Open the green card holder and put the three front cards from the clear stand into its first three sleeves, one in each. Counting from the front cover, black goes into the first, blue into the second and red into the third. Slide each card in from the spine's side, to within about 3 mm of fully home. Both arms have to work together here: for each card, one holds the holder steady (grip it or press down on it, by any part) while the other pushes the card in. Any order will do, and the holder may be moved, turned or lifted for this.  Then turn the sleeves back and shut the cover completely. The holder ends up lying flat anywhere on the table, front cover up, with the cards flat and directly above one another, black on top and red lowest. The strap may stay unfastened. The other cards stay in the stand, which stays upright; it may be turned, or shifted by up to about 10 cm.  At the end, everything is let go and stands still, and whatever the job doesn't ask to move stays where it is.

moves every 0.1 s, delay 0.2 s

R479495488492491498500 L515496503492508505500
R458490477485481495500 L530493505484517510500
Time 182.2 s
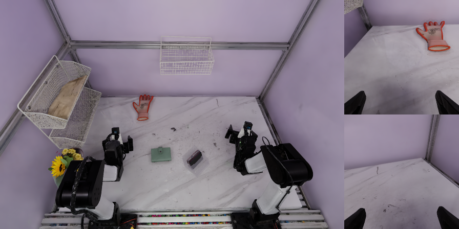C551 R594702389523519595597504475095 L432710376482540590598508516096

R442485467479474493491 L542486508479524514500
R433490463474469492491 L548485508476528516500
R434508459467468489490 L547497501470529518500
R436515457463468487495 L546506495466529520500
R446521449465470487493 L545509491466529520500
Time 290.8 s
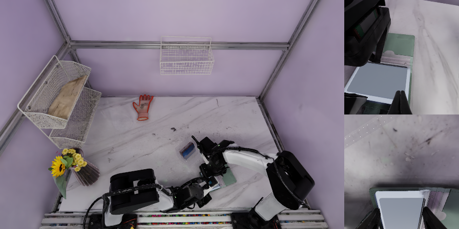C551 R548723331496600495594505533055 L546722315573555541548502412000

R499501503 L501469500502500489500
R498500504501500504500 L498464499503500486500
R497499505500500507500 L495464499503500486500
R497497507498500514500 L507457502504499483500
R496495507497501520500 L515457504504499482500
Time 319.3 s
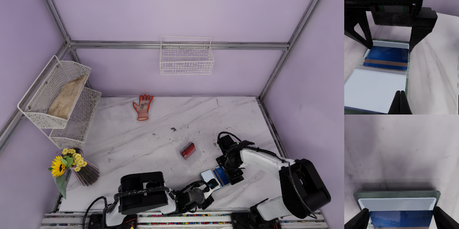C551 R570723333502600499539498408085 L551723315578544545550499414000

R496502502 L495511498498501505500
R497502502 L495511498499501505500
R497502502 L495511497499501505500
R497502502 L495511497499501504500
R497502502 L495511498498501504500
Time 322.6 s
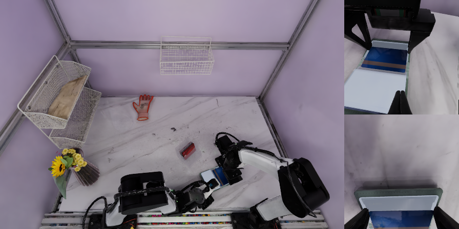C551 R569723333504600500537498407085 L551723315578544545550499414000

L495511497498501505500
L494511498498501505500
L495511498499501504500
L495511497499501504500
L495511497499501505500
L495511497498501505500
L495511498498501504500
L495511498499501504500
L495511497499501505500
L495511497499501505500
R500499500 L495511497498501504500
R499499500500500501500 L494511498498501504500
R499498500 L494511498498501505500
R499498500500500502500 L495511497499501505500
L494511497499501505500
L495511497499501504500
R501498500 L495511498499501504500
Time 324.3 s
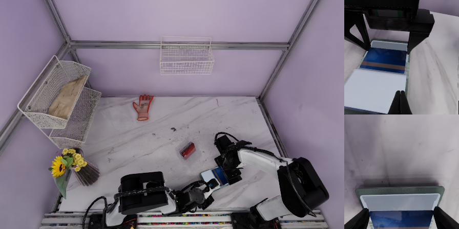C551 R568723333503600499537498407085 L551723315578544545550499414000

R502498501 L494511498498501505500
R502498501 L495511497499501505500
R502498501 L495511497499501504500
L495511497498501504500
L494511498498501505500
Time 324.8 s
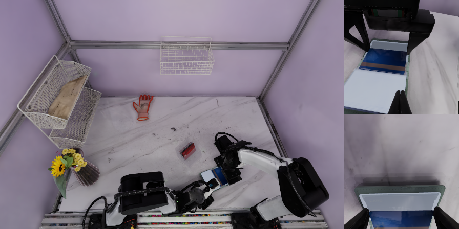C551 R568723333503600499538498407085 L551723315578544545551499414000

L495511498499501505500
L495511497499501504500
L495511497499501504500
L495511497498501504500
L494511497498501505500
L494511497498501505500
L495511497499501505500
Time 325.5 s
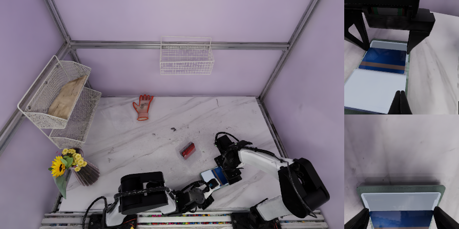C551 R568723333502600500538499408085 L551723315578544545551499414000

L495511497499501505500
R500501499 L495511497498501504500
R501502499 L494511498498501504500
L494511498498501505500
L495511497499501505500
L494511497499501505500
L494511497499501505500
L495511498498501504500
L495511498498501504500
L495511497498501505500
L494511497499501505500
L494511497499501505500
L494511497498501505500
L495511497498501504500
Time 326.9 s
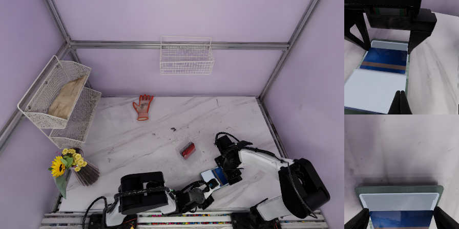C551 R568723332503600499538498408085 L551723315578544545551499414000

L495511497498501504500
L495511497498501505500
L495511497499501505500
R499500500 L494511497499501505500
R497500499 L495511497498501504500
R496500499 L494511498498501504500
R495500498 L494511497498501505500
R496500499 L495511497499501505500
R496500499 L494511497499501505500
R497500499 L494511497498501504500
R497500499 L494511498498501504500
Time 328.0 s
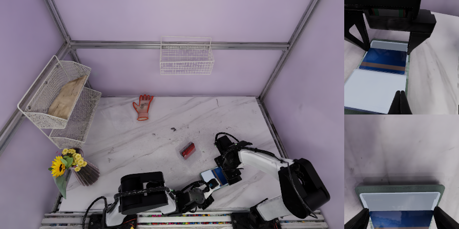C551 R568723333502600500537499407085 L551723315578544545551499414000

R497500499 L495511497498501505500
R498500500 L495511497499501505500
L494511497499501505500
L494511497498501504500
L494511498498501504500
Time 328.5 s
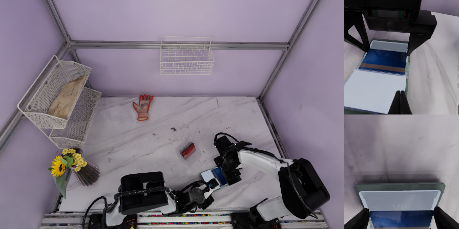C551 R567723332502600500537499407085 L551723315578544545551499414000

L494511497498501505500
L495511497499501505500
L494511497499501505500
L495511497498501504500
R500500500499500501500 L494511498498501505500
R499500500498500503500 L495511497498501504500
R499500500498499504500 L494511497499501505500
R499501499498499505500 L495511497499501504500
R498501499497499506500 L494511497499501505500
R498501498497499506500 L494511498498501505500
R496501497497499507500 L494511497498501504500
R494500496497499507500 L494511497499501505500
